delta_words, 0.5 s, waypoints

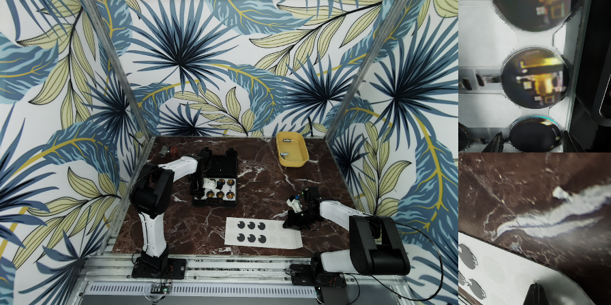R 257 856 320, -50 87 4, 86 50 -5, 0. L -141 846 480, -1 100 -1, -4 -1 -100, 49. Camera 870, 0 75 66, 100 -1 0

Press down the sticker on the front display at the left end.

R right 5 down 8 near 8 tipnear 2 tipright 2 L up 18 away 18 tipaway 5 open 1
